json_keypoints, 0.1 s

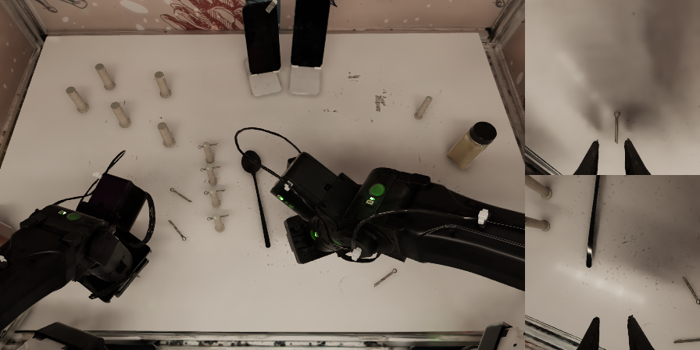R 193 -37 103, 20 20 -96, 36 -93 -12, 26. L 149 272 27, 3 7 -100, 83 -56 -1, 23. Camera 9 30 700, 44 1 -90, 1 -100 -1
{"right": {"points": [169.6, -60.8, 218.7, 185.1, -15.8, 106.1, 201.5, -58.8, 100.8]}, "left": {"points": [145.2, 263.0, 146.9, 167.3, 259.7, 27.0, 131.5, 283.7, 27.5]}}

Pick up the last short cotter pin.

{"right": {"points": [169.6, -60.8, 218.7, 184.9, -15.4, 106.2, 201.7, -59.2, 100.7]}, "left": {"points": [148.1, 261.6, 132.6, 172.9, 257.3, 13.2, 135.9, 282.0, 12.9]}}
